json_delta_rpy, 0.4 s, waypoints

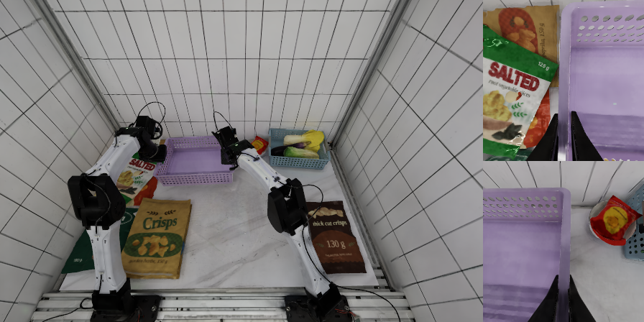R 544 -26 125, 62 5 -78, 6 -100 -2, 11. L 533 301 126, 38 2 -93, 3 -100 -1, 13. Camera -54 -65 801, 65 0 -76, 0 -100 0

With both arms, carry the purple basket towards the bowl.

{"right": {"position": {"x": 5.6, "y": -5.5, "z": -52.1}, "rotation": {"roll": -1.7, "pitch": 0.0, "yaw": -3.9}, "grip": 0.00}, "left": {"position": {"x": 15.1, "y": -8.1, "z": -46.5}, "rotation": {"roll": -1.0, "pitch": -1.7, "yaw": -1.8}, "grip": 0.00}}
